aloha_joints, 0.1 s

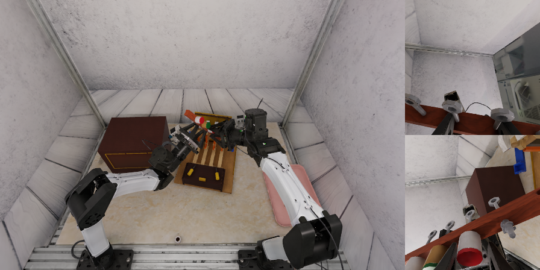R joints 14 78 77 -23 -42 76, 362 -103 351, 51 80 -32, -23 -24 -94, 37. L joints -44 105 61 68 0 -105, 381 -60 355, 66 -63 41, -12 46 88, 48. Camera -129 -73 881, 67 1 -74, 0 -100 -1
[-0.764, 1.834, 1.071, 1.192, -0.002, -1.827, 0.52, 0.239, 1.364, 1.348, -0.408, -0.727, 1.329, 0.40]

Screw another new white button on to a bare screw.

[-0.764, 1.834, 1.071, 1.191, -0.002, -1.827, 0.40, 0.232, 1.383, 1.367, -0.407, -0.721, 1.324, 0.40]
